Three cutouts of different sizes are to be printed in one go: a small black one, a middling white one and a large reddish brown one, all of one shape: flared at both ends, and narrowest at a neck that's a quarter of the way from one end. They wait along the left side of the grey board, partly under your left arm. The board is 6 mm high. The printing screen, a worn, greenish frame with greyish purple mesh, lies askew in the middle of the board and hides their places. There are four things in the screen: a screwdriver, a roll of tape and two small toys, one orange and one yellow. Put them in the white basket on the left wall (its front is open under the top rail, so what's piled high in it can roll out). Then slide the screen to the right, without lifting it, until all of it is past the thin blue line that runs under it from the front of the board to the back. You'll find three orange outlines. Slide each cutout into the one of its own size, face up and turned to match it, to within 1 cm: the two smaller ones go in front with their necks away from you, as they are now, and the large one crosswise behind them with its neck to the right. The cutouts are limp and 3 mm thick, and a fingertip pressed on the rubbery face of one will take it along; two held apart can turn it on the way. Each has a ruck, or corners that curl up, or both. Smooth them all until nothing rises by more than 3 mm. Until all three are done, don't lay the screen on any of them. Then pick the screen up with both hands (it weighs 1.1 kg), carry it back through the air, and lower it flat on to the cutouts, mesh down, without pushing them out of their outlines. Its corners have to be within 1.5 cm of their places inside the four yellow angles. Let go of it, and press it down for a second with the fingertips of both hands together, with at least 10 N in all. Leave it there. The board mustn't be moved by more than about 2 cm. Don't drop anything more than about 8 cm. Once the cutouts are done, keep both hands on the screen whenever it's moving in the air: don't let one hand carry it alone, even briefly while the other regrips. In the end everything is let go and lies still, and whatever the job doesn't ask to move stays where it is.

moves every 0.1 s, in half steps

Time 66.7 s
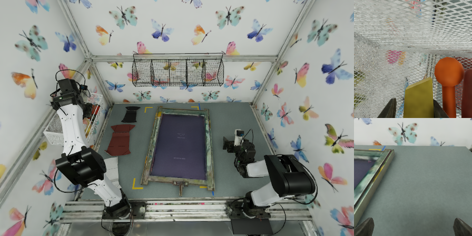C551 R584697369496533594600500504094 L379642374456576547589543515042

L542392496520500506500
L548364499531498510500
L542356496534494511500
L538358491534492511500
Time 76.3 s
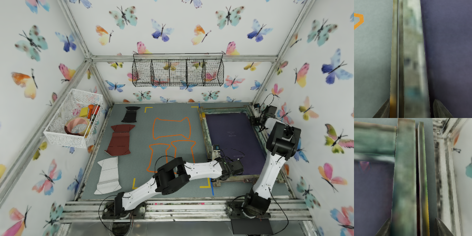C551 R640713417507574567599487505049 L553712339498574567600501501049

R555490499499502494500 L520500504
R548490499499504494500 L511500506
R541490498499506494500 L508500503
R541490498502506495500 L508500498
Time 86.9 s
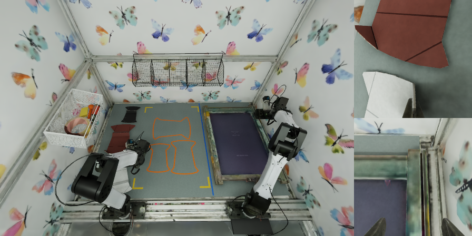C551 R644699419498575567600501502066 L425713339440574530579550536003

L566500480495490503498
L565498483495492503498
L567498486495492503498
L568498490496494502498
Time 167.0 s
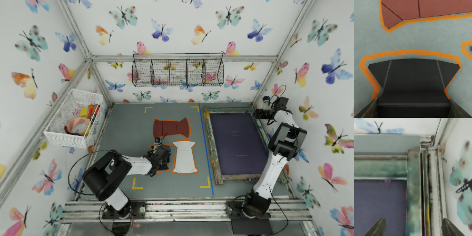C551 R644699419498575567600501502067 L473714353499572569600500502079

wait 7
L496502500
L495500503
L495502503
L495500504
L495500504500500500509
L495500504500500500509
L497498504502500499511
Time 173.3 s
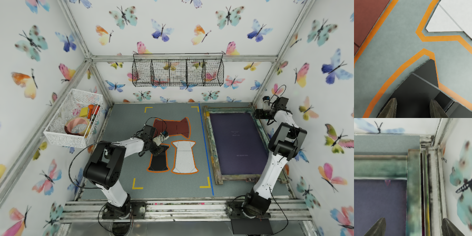C551 R644699419498575567600501502067 L474713360535587533566503425041

L489528476487502500500
L491528476483502497500
L491526476480502494500
L491524476481502498500
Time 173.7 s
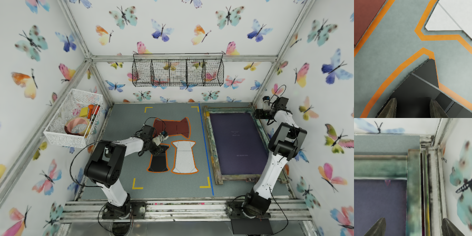C551 R644699419498575567600501502067 L474714359538587530565498424041

L492520477485502501500
L492518477488502503500
L492518477488500503500
L492518477488500503500
L492518477488500503500
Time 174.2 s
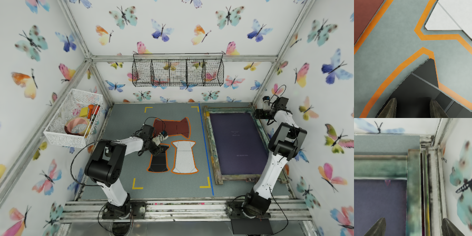C551 R644699419498575567600501502067 L474714359539587529565496424041

L492518479488500503500
L493516481490500502500
L493516481491500504500
L493516481491500504500
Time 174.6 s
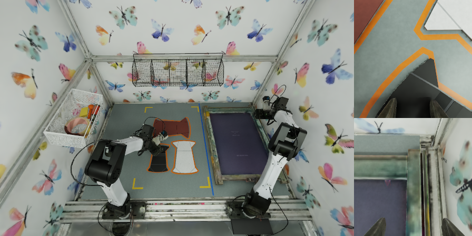C551 R644699419498575567600501502067 L474714359539587529565496424041

L493516481491500504500
L494516483491500504500
L494514483493498503500
L492514484493498503500
L492514484493498503500
L494514483493500503500
L494516483493500503500
L492516484500498509500
L492516484507498514500
L491518485511498519500
L491520485515498522500
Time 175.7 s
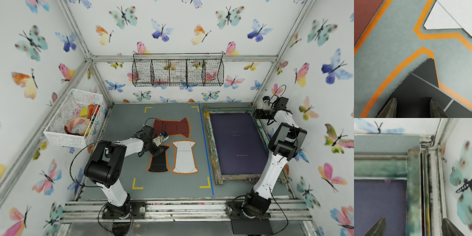C551 R644699419498575567600501502067 L474714359537587533564501423041

L491518485509498520500
L489520485505498515500
L489520485499498512500
L491520485498498510500
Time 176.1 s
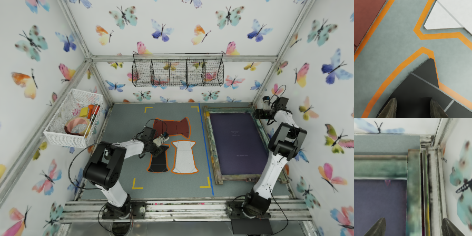C551 R644699419498575567600501502067 L474714359534587536564506424041

L491520485498498510500
L491520485498498510500
L489520485498498510500
L489520485498498510500
L491522485498498510500
L491522485498498510500
L491520485498498510500
L491522485498498510500
L491520485498498510500
L492516488494498505500
L494512492488498503500
L497510493487498500500
L500506496484498499500
L502504499488498499500
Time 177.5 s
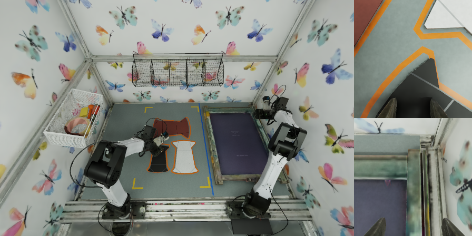C551 R644699419498575567600501502067 L474714359535588532564502423041

L503502505493498499500
L502502508
L501502513
L502502514
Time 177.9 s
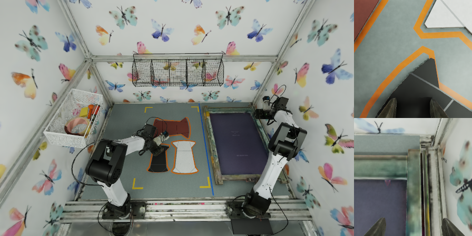C551 R644699419498575567600501502067 L474714359535589528564499424041

L502502519
L501502517
L501502517
L501502515
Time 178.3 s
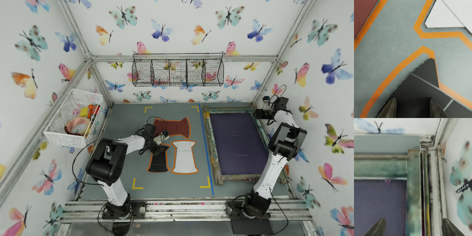C551 R644699419498575567600501502067 L474714359535590527565498424041

L501502517
L501502517506498499500
L501502517506498499500
L501502517506498499500
L501502517506498499500
L501502517506498499500
L501502517506498499500
L501502517506498499500
L501502517506498499500
L501502517506498499500
L502500519506498499500
L500498520506496499500
L500496520506494499500
L499496521506494499500
L499496522506494499500
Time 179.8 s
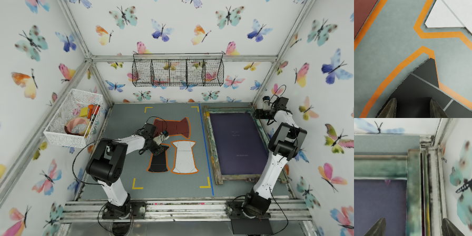C551 R644699419498575567600501502067 L474714359535590527565498424041

L499496522506494499500
L499496522508494498500
L499496522508494498500
L499496522509494500500
L499496521508494498500
L499496521508494498500
L499496521508494498500
L499496521508494498500
L499496521508494498500
L499496521508494498500
L499496521508494498500
L499496521506494499500
L498496519506494499500
L499494521509494500500
L499492522509494500500
L499492522509494500500
L499490522508494498500
L499488522508494498500
L499486522509494500500
L499482522509494500500
L499478522509494500500
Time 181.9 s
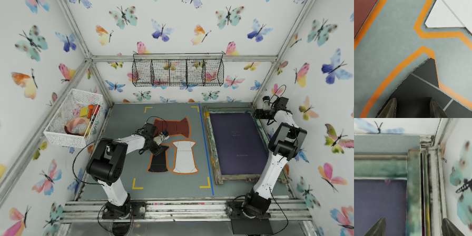C551 R644699419498575567600501502067 L474714359534590526565498424041

L499468522508494498500
L499456522508494498500
L500444524510494498500
L504430527514494498500
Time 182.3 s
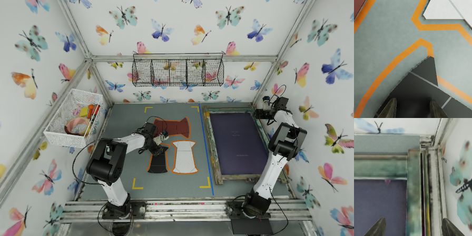C551 R644699419498575567600501502067 L473714357532592521565494424041

L506432532518496496500
L510434540523496493500
L515434550527496492500
L515436555531496490500
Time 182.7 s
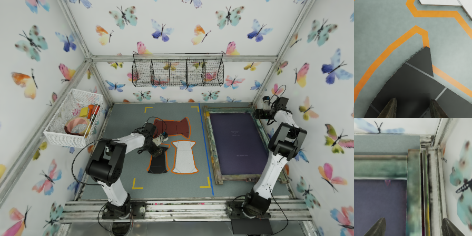C551 R644699419498575567600501502067 L471714354530594516566492425041

L517434559531496490500
L517434560532498489500
L516440557531498490500
L511458543523498493500
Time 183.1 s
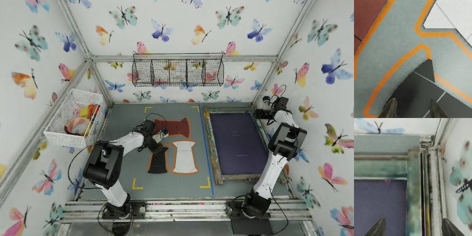C551 R644699419498575567600501502067 L473707359533591525566497425041

L507482525514498496500
L504496514506498499500
L503500505
hold
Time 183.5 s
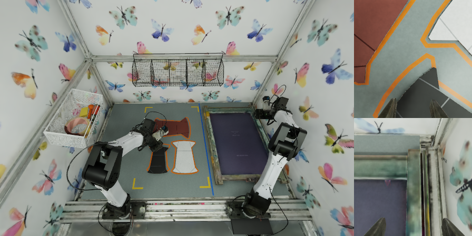C551 R644699419498575567600501502067 L473705362533589530567500426041

hold
L501504497
L501504497
L501504497
L501504497
L501504497
L499504498
L499504498
L499504498
L498476486502492499500
L495446471504482498500
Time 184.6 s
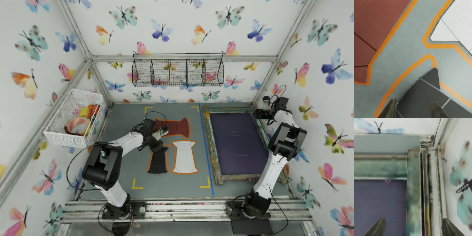C551 R644699419498575567600501502067 L473704362533589531569500427041

L492428460509470496500
L490424451511462495500
L481446445510452493500
L475468443508446494500
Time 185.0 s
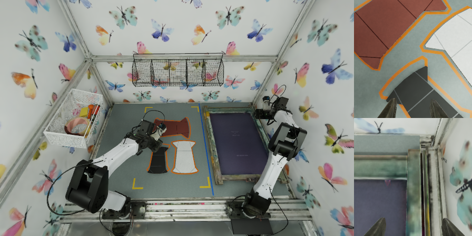C551 R644699419498575567600501502067 L473691356530584545580504440041

L468480442508440494500
L467476449512438492500
L460486444517426490505
L453498434523414487505
